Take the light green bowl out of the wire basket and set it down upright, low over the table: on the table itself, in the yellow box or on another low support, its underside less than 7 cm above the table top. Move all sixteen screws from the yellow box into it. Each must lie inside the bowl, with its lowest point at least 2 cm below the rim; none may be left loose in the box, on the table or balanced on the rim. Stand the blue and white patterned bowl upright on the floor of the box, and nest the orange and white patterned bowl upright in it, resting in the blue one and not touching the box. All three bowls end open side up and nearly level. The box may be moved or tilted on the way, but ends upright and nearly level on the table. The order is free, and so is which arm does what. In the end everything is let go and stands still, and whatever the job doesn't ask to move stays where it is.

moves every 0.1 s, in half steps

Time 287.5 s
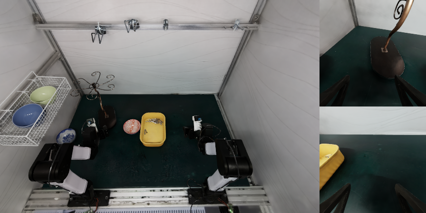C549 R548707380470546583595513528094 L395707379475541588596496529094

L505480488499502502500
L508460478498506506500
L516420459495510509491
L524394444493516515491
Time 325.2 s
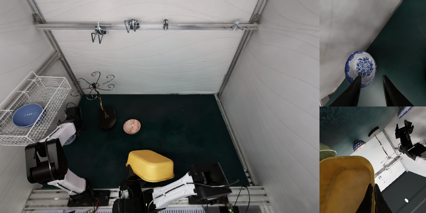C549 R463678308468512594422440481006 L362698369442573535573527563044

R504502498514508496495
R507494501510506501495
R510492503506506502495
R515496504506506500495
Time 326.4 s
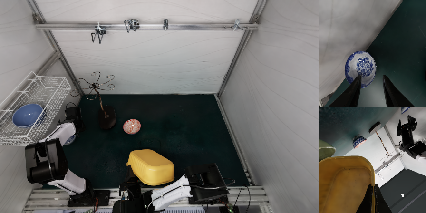C549 R464678308472506596421442480006 L362698369442573535573527563044

hold
R503490505492496504495
R508480512485496508495
R516460524473492517495
R520436535461490527495
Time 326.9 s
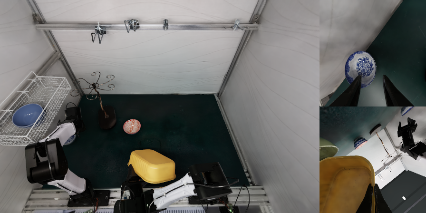C549 R466677309470511595422440482006 L362698369442573535573527563044

R517424554450494528495
R511430562444498523495
R507448563445500519495 L497512503
R509468560447502516495 L495524506
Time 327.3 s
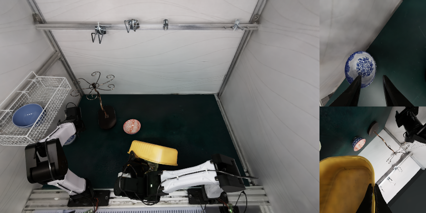C549 R468664321469527591432427499006 L362698370442573536572527563044

R513478556457506524495 L487544512
R512474552466512534495 L480566514
R511468549473518545495 L478580508
R510462550477520552495 L479580500493502496500
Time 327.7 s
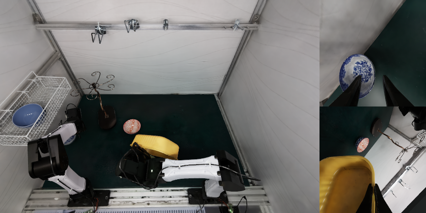C549 R470664330474537589440421515006 L359703372441572536571526565044

R510458556478524557495 L483564501495504496500
R511460559481524560495 L486556504
R511458559481526563495 L490556502497504497500
R512460557481526565495 L493558499494504498500
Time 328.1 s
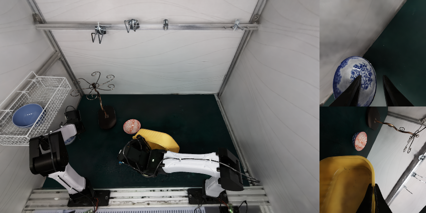C549 R474663340481539590459413529006 L356707373440571537571526566044

R512460557483526567495 L497552497494504498500
R512462557485524568495 L498542496493504496500
R513464556485524568495 L500536494494504495491
R513466556486524569495 L501536493494504495491
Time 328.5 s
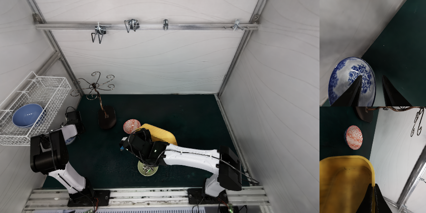C549 R478664349486541590484409539006 L355709374440571537571526566038

R516466555486526569495 L502536491494504495487
R517468554488526571495 L504536493493504496492
R517470554488526571495 L505538491491504495487
R517474554488526571495 L503534490491504495491
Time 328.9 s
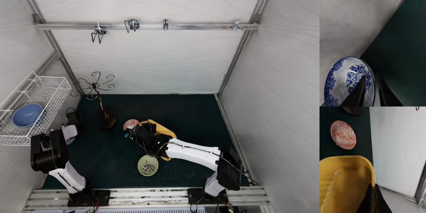C549 R484665358491544589511411545006 L355712373441572536572526564022

R519478552488526571495 L504522493494502498476
R519480552488526571495 L501508496498502499480
R517484551490524570495 L502508494498500499492
R517490551490524570495 L502508494498500499492
